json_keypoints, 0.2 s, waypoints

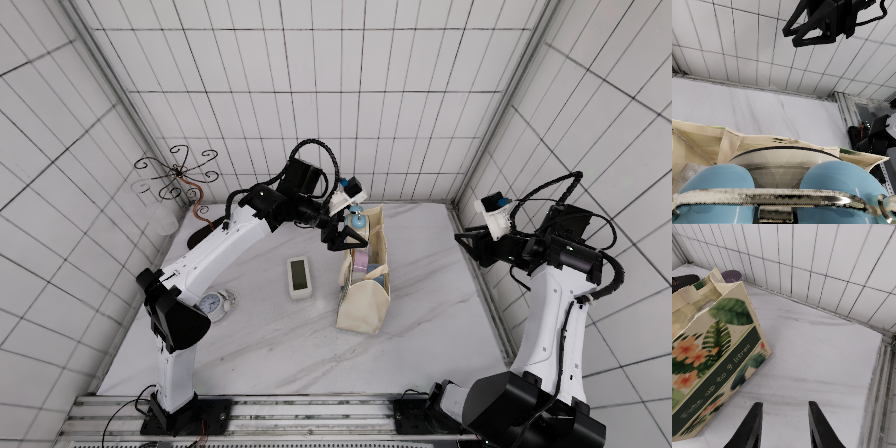R 328 -367 313, 74 44 -51, 49 -87 -2, 32. L 335 -118 319, -6 -89 -44, -98 -3 19, 84. Camera -54 -59 800, 65 0 -76, 0 -100 0
{"right": {"points": [238.9, -419.1, 373.6, 315.3, -344.3, 313.1, 340.9, -389.4, 312.0]}, "left": {"points": [341.8, -10.5, 372.0, 283.9, -119.4, 328.5, 386.4, -116.1, 308.9]}}

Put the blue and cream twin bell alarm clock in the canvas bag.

{"right": {"points": [238.8, -419.0, 373.7, 315.0, -343.9, 313.3, 341.0, -389.7, 312.2]}, "left": {"points": [346.9, -22.7, 384.6, 289.8, -131.7, 343.6, 387.7, -136.7, 338.0]}}
